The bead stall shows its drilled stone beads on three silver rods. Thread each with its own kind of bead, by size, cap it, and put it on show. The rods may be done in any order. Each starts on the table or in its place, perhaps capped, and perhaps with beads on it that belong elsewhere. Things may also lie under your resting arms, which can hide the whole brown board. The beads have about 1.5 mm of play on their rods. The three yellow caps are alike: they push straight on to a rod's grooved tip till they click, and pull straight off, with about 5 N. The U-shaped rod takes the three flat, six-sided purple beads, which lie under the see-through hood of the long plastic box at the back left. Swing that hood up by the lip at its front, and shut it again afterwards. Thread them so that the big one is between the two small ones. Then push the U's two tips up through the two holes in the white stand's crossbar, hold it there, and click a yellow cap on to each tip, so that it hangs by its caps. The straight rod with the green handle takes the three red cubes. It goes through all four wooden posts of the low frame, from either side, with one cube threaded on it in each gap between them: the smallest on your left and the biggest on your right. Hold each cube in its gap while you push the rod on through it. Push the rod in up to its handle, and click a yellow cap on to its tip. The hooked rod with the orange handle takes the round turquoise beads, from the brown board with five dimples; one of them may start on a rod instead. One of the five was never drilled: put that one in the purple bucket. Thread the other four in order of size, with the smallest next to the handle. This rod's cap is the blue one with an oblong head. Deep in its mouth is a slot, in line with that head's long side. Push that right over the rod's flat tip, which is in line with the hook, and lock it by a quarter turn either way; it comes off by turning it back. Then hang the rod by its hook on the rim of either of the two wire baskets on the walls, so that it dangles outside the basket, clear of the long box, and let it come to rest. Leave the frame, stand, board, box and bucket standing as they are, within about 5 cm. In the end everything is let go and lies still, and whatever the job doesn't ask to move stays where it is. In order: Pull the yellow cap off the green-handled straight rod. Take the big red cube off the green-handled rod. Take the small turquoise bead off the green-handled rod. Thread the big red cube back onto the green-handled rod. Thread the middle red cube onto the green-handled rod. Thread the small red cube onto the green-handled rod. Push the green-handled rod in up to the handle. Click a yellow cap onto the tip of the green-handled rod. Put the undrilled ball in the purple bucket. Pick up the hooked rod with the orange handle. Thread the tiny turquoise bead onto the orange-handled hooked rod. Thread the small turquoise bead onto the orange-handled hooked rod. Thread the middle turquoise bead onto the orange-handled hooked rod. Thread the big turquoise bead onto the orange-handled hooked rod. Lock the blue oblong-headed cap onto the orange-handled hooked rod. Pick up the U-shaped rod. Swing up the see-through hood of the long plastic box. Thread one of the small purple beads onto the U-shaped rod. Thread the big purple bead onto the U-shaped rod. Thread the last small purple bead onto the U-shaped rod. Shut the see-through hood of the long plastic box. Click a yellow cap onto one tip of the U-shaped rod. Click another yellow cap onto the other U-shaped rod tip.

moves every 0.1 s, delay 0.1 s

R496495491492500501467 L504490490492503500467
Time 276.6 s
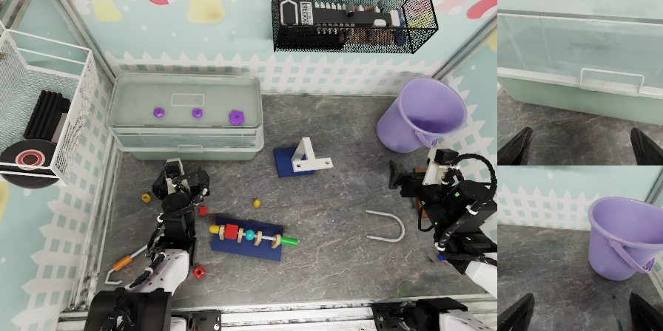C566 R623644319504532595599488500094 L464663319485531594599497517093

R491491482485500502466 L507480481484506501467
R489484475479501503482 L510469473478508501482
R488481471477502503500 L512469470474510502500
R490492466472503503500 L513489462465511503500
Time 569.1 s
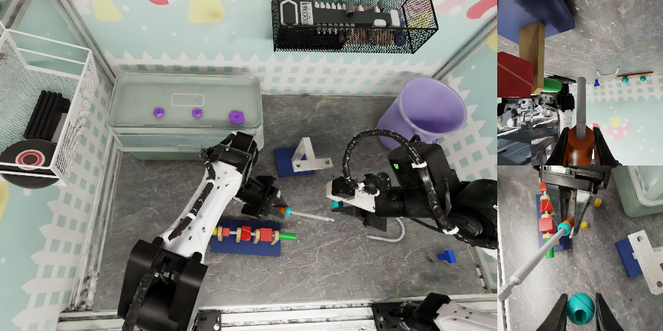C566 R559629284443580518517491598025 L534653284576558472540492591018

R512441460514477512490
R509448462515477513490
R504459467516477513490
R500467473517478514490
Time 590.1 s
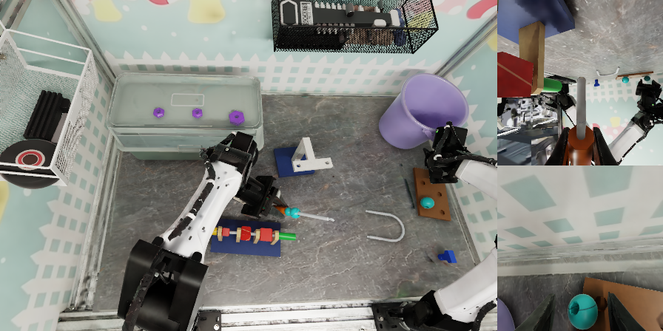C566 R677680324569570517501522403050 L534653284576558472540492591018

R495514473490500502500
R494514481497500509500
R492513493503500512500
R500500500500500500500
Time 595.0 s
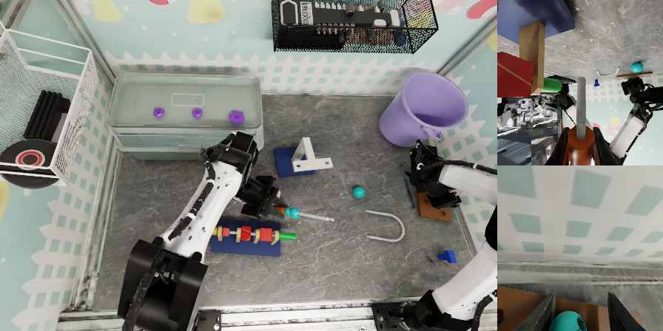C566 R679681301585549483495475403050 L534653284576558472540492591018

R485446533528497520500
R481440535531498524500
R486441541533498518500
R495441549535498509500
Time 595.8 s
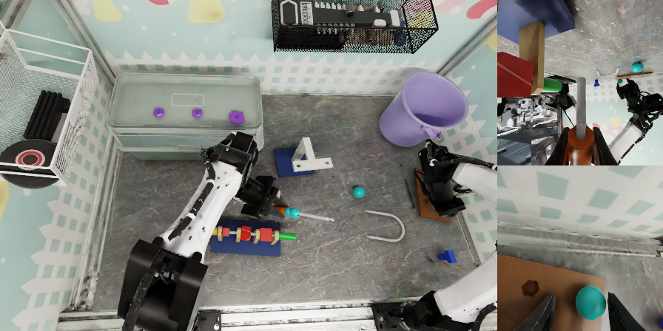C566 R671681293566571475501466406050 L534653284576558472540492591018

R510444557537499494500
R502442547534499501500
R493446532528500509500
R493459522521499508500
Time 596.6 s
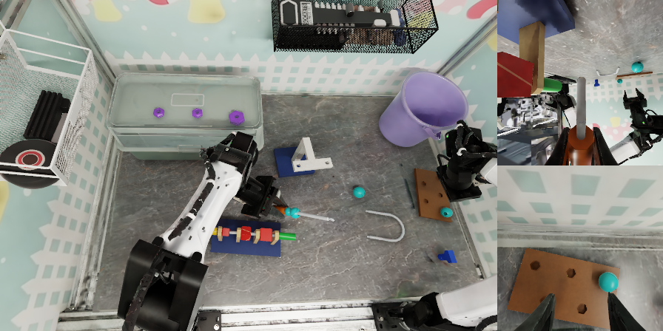C566 R668667303558581493503489401050 L534653284576558472540492591018

R504483516512500497500
R504483516512500497500
R504485515511500497500
R503490512508500498500
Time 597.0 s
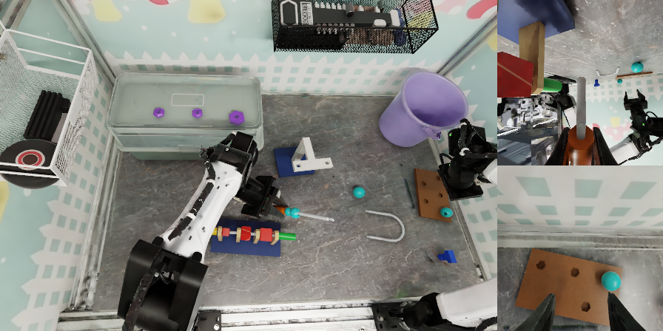C566 R668664304558581497503495400050 L534653284576558472540492591018

R502496508504500498500
R502500504
hold
hold
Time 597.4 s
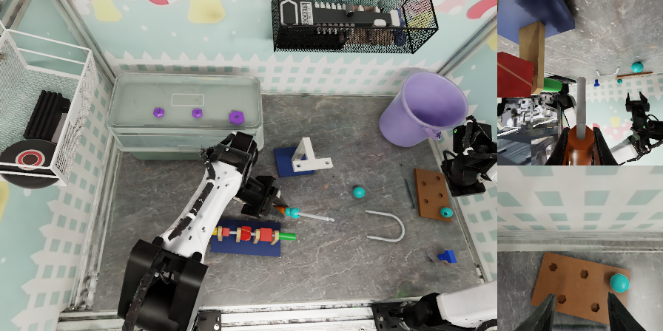C566 R669662307559580502503500400050 L534653284576558472540492591018

hold
R500502499
R500502499
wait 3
R493507489501495495500
R486513478501490491500
R480516466502487488500
R478509469505485485500
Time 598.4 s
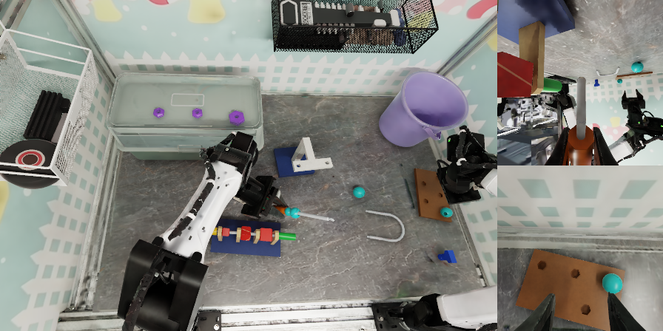C566 R667667300562578502507498400050 L534653284576558472540492591018

R486500484507488487500
R489502485507488486500
R490504485507488486500
R490506483505489488500
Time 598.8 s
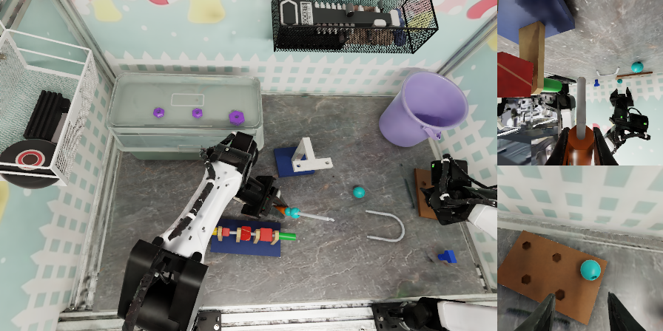C566 R661670291570570514520500402050 L534653284576558472540492591018

R494505487505488487500
R499504494506488486500
R500505495505489488500
R505503501504492491500
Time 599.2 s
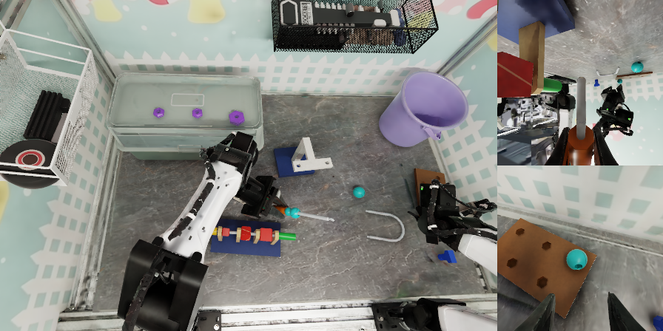C566 R659673285574563523530499405050 L534653284576558472540492591018

R508499508505494493500
R509500509505495494500
R509502505503496495500
R509505503502497496500
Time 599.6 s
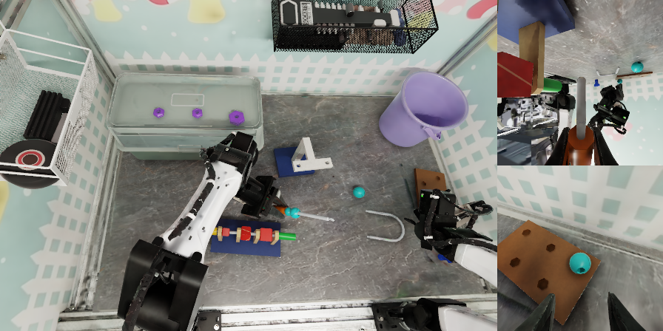C566 R660675286576556531538500407050 L534653284576558472540492591018

R509506502501497497500
R509507502501497497500
R506506502500497498500
R502505502
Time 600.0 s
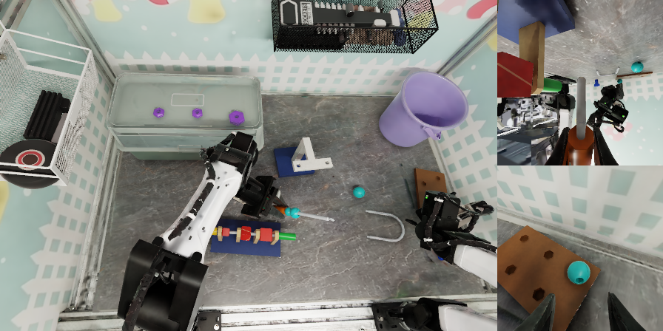C566 R663676287578553533539499408050 L534653284576558472540492591018

R500504501
R499505500
R499506498
R499506497
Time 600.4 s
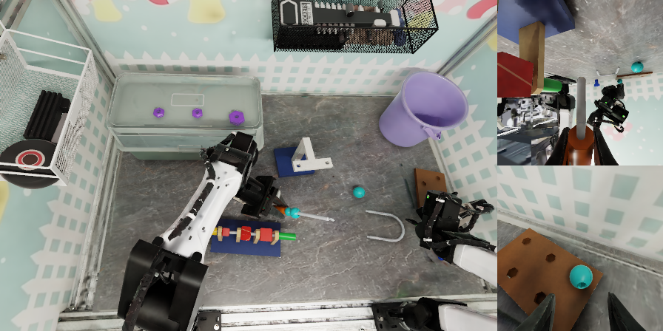C566 R664675288578552534540499408050 L534653284576558472540492591018

R499506498
R498504500
R498502501
hold
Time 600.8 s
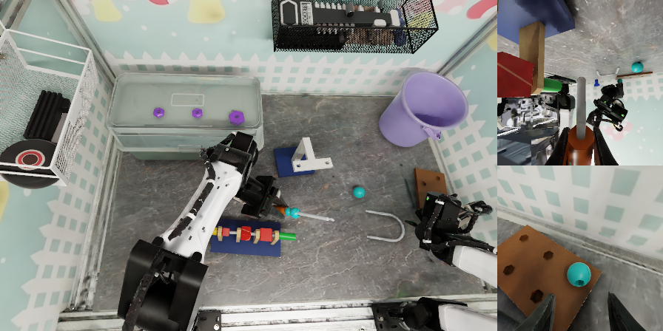C566 R664677287578553534541499409050 L534653284576558472540492591018

hold
hold
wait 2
R507504503499497501500
R512507506498494502500
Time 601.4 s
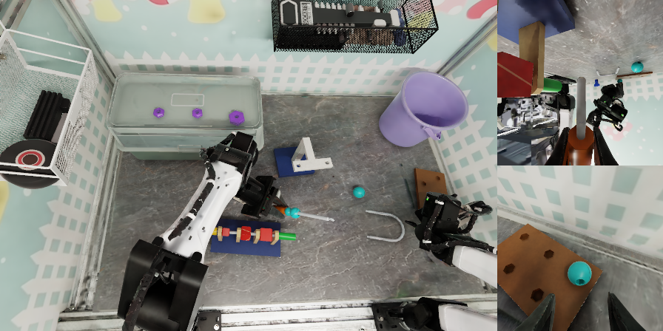C566 R664677287577553535541499409050 L534653284576558472540492591018

R516509508498492503500
R512507510498490503500
R508504513500490502500
R506503513500492501500
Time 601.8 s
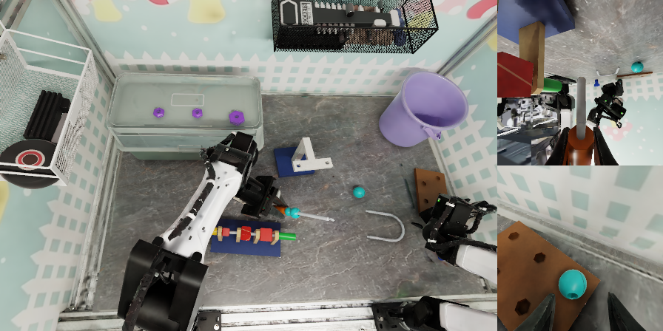C566 R668680287575556535544498410050 L534653284576558472540492591018

R506503511500493501500
R507503509500495500500
R508501509501496500500
R507501509501496500500
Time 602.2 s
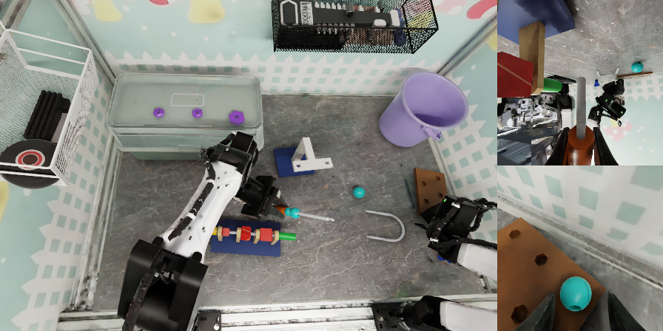C566 R670682289571558539550497413050 L534653284576558472540492591018

R505499508501497500500
R503497508502498500500
R502497506
R502497506
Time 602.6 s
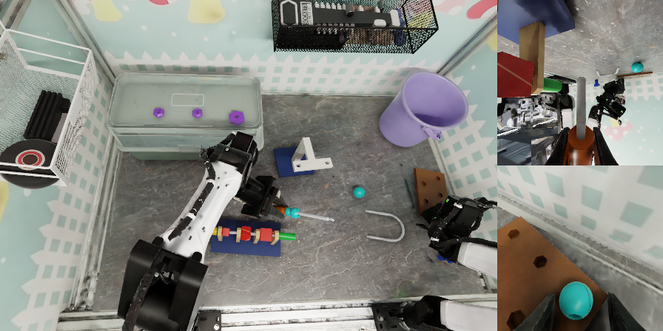C566 R671683290570559540552497415050 L534653284576558472540492591018

R502497505
R502497505
R502497505
R502497504
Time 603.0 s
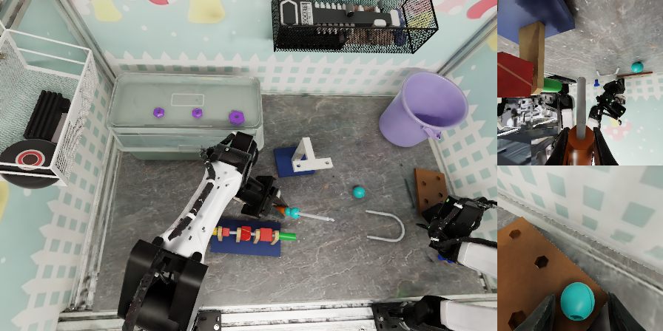C566 R671683290570559541552497415050 L534653284576558472540492591018

R502497503
R501498502
R501498501
hold
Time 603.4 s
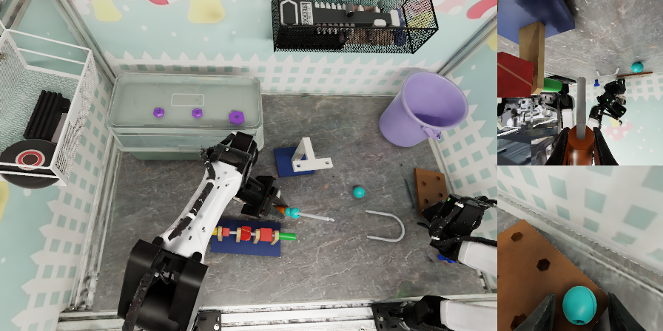C566 R672683291570559542552498415050 L534653284576558472540492591018

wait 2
R500499500500500499460
R500500500500500500460
R500500500500500500468
R500500500500500500471
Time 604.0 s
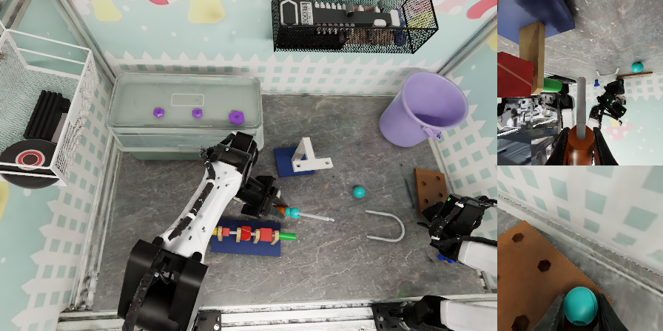C566 R672682291570558542553498415030 L534653284576558472540492591018

R500500500500500500471
R500500500500500500471
R500485500
R500469500
R496464499499496504490
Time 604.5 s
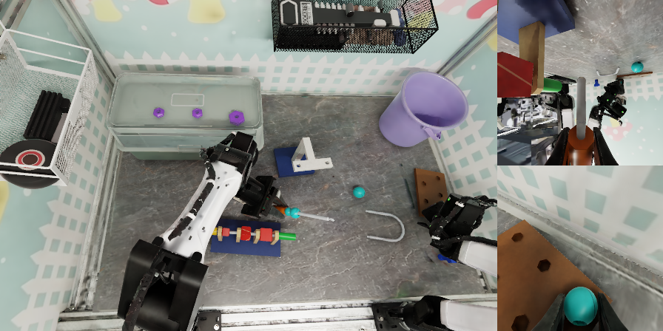C566 R672681291570559542553498415030 L534653284576558472540492591018

R491469497497492510490
R476483490492487516490
R461494486489484521490
R463501487490486518490
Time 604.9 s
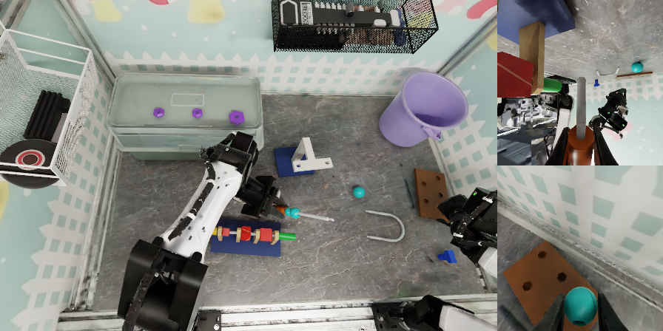C566 R670668293563561548558504418030 L534653284576558472540492591018

R460500487491488517490
R457499486491489516490
R451492486492489516490
R449486486494490516490
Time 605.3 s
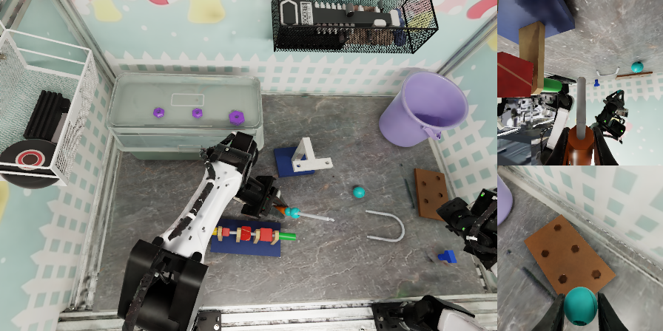C566 R660665290548573550566508425030 L534653284576558472540492591018

R450486484494491516490
R451489482493492515490
R463496483494495512490
R464494483494496512490
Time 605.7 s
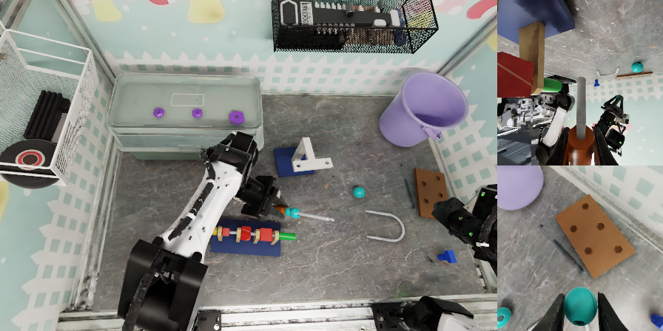C566 R646659288533579553573514433030 L534653284576558472540492591018

R462492483494496512490
R455486484495495512490
R465488487497497510490
R467489484496498510490
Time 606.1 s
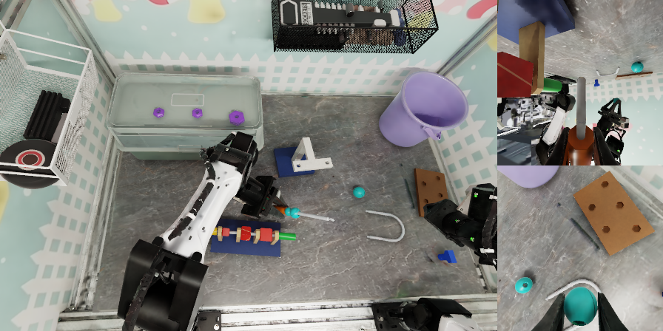C566 R635655286521583552576519438030 L534653284576558472540492591018

R466490483495498510490
R459485482495496511490
R468488485497498509490
R469488484496499509490
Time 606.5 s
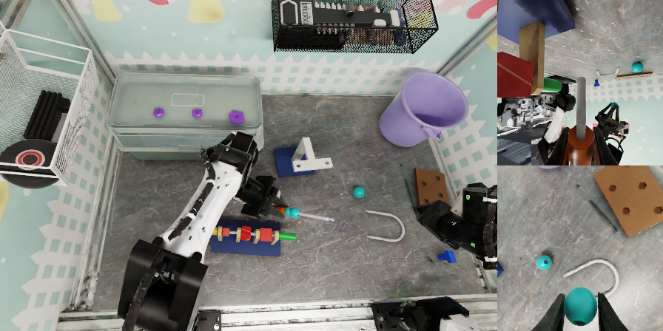C566 R624651284512585551578524442030 L534653284576558472540492591018

R467489483495499509490
R460484483495496510490
R471489486495498508490
R472491485494499508490
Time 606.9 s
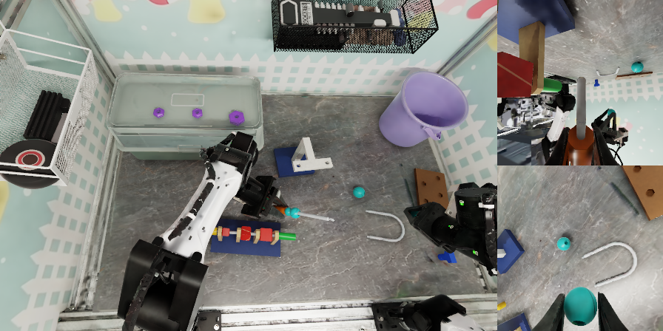C566 R612645281502586551579530447030 L534653284576558472540492591018

R469491483494499509490
R461486483494497510490
R472489486495498508490
R473489486494499508490
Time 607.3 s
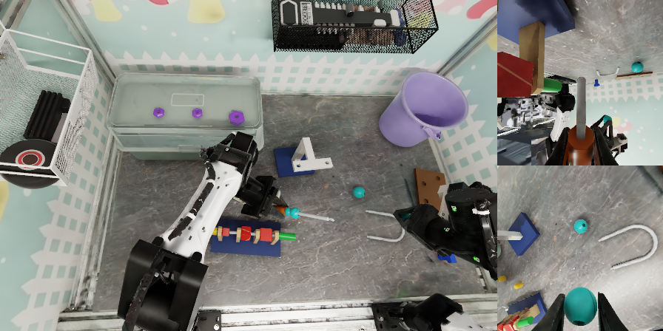C566 R602641279492587548580535450030 L534653284576558472540492591018

R471489485494498508490
R463485484494496509490
R472488486495497507490
R473489487495498507490
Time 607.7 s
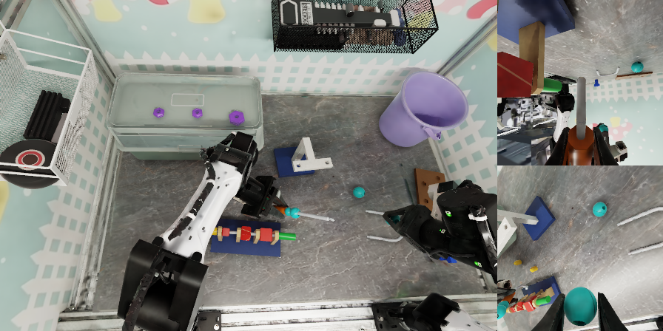C566 R591636277482587546579540454030 L534653284576558472540492591018

R471488486494497508490
R463483485494495510490
R473487487495496508490
R467483486494495510490
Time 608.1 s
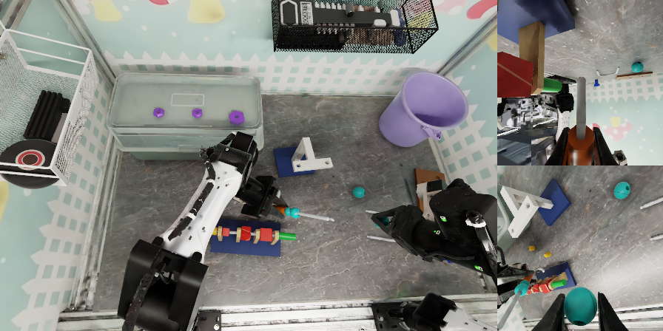C566 R581631274473586543578546457030 L534653284576558472540492591018

R458477485493492513490
R448468485493488517490
R448465485493486520490
R460467489493487520490
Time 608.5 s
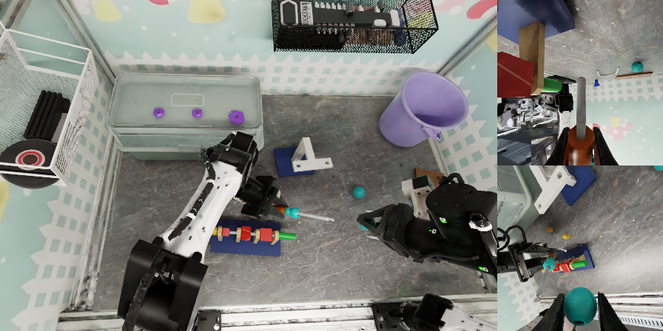C566 R568623272458583536575554462030 L534653284576558472540492591018

R467468492493487519490
R476481494494490514490
R484493496496493508490
R489503496497495504490
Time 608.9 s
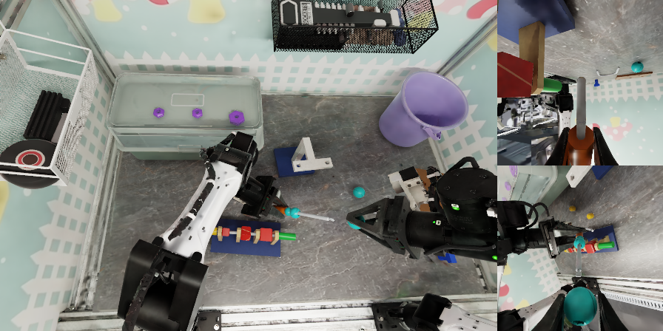C566 R559615271443577528569564466030 L534653284576558472540492591018

R491506497498496502490
R491509498499497501490
R491512499
R493510498
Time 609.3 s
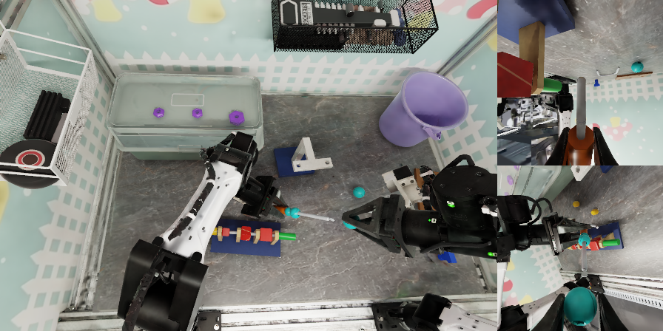C566 R556615272440575526568566467030 L534653284576558472540492591018

R495507498
R496505497
R497505496
R497505496
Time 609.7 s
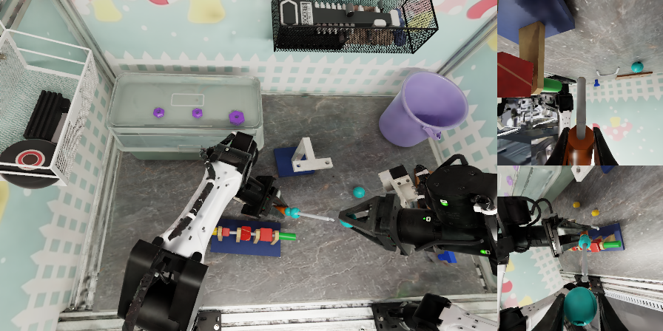C566 R555616272439575526567566467030 L534653284576558472540492591018

R498505496
R499503497
R499502498
hold
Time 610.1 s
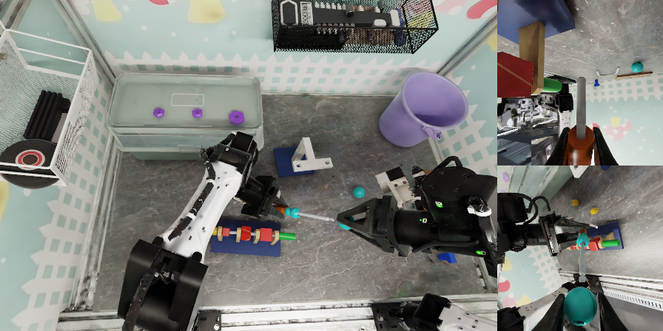C566 R555617271439576525568565467030 L534653284576558472540492591018

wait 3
R500503501
R499505503
R498506504500499501490
R498503503
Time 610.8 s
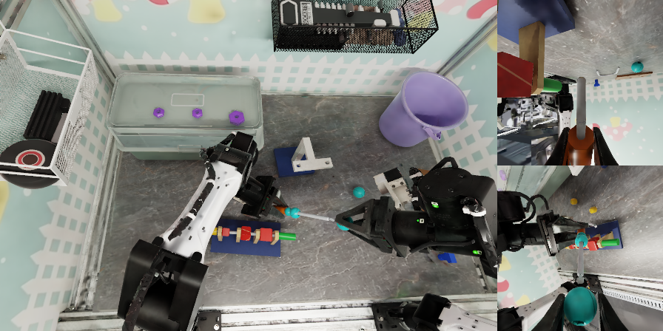C566 R554619271439576524568565467030 L534653284576558472540492591018

R499501503
R499499502
R500499502
R501499502
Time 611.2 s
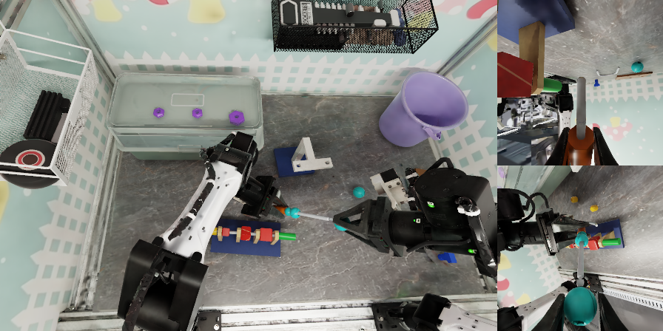C566 R554619271438575523568566467030 L534653284576558472540492591018

R501500502
hold
R501500502
R501500502
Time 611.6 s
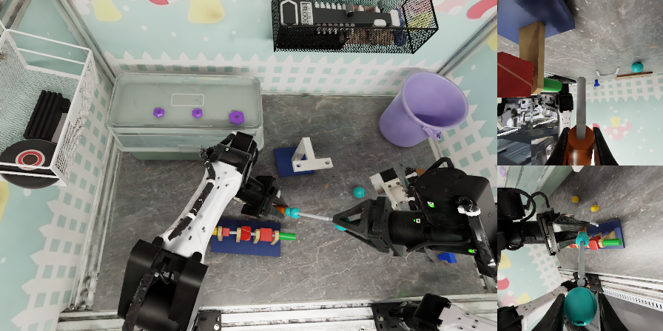C566 R554619271438575523568566468030 L534653284576558472540492591018

hold
R499502502
R497504502
R496505502
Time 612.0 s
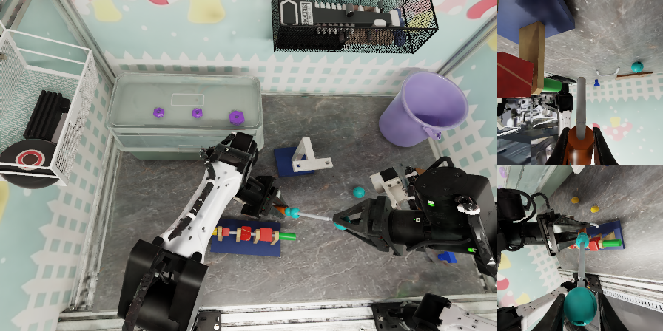C566 R554619272438575523568566468030 L534653284576558472540492591018

R495506502
R494506502
R495505502
R497505502
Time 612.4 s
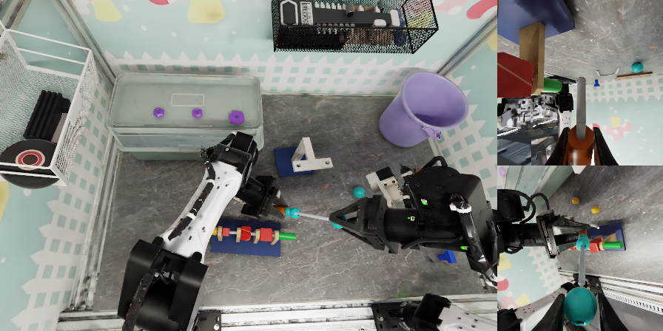C566 R553621273438575523568566468030 L534653284576558472540492591018

R498503501
R499502500
hold
hold
hold
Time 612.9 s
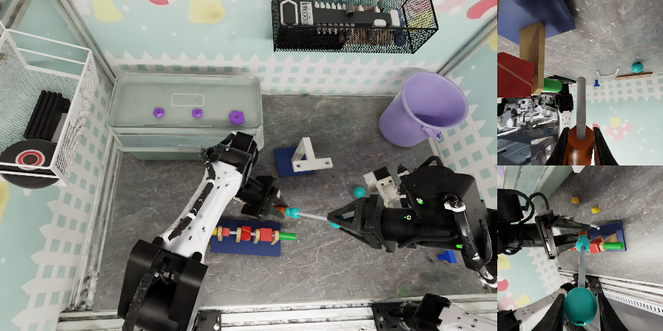C566 R552622273438575523568566468030 L534653284576558472540492591018

hold
R495508503
R489515507
R485520509
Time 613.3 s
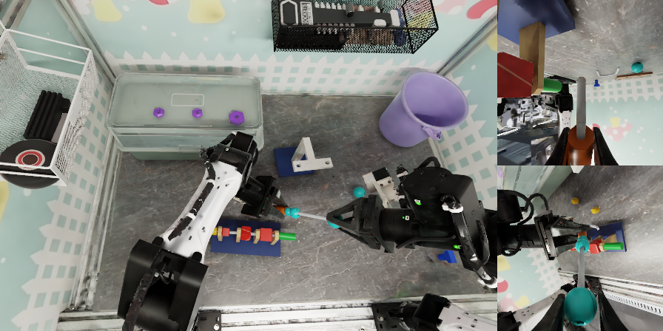C566 R551623273438575523568566468030 L534653284576558472540492591018

R483522511
R481524512 L502498498
R478529514 L504496496
R481526512 L508494493497500497490
